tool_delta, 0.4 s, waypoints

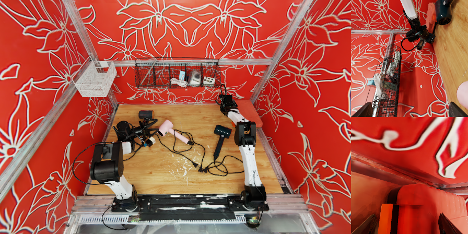R 441 833 833, 46 52 72, 71 -70 5, 69. L -120 667 505, 91 1 42, 0 100 -1, 85. Camera 877, -1 76 65, 100 1 0

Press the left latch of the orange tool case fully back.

R499501499500500500489 L500500500
